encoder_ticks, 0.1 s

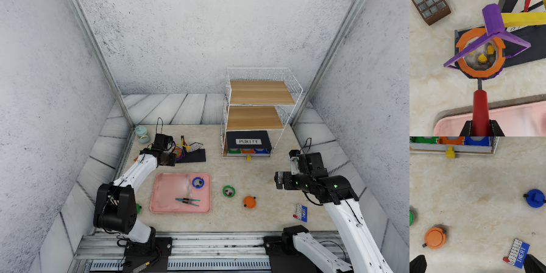R joints 10 50 65 -73 6 8, 202 -287 238, 55 0 -84, 0 -100 0, 93. L joints -10 88 64 -36 0 -1, 375 241 122, 49 -9 -87, -17 -99 1, 14. Camera -135 56 890, 66 0 -75, -1 -100 0
2162,2615,2791,1221,2111,2138,93,1934,3051,2773,1641,2048,2040,14

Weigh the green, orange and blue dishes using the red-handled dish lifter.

2162,2615,2791,1221,2111,2138,93,1935,3054,2756,1638,2054,2044,0
